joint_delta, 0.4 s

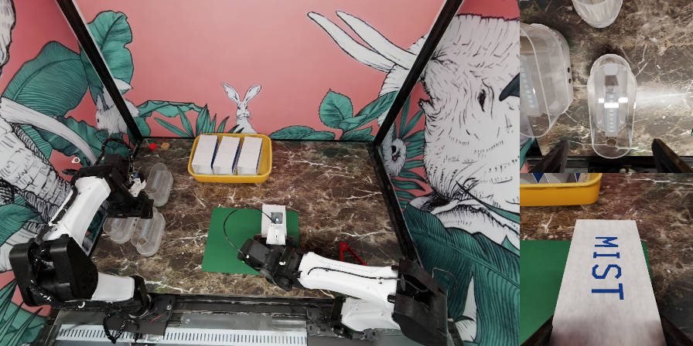R joints 69 74 43 -34 45 58, 205 -91 134, 76 4 -65, 3 -100 -3, 79. L joints 13 80 66 -71 -1 9, 241 358 146, 8 2 -100, 5 -100 -2, 80. Camera -106 -73 878, 60 5 -80, 8 -100 0

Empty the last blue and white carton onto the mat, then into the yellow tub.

R482567619398417485496 L500500500500500500501
